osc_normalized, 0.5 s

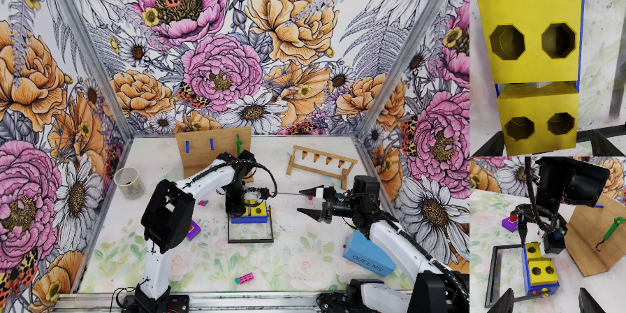R 257 -153 203, 29 94 -19, 94 -23 26, 54. L 310 48 79, -2 -12 -99, -100 2 2, 73. Camera -134 67 880, 65 -1 -76, -1 -100 0

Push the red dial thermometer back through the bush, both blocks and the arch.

[0.269, -0.220, -0.193, -0.518, 0.204, -0.053, -0.16, 0.027, -0.028, 0.083, -0.017, -0.026, -0.002, -0.54]
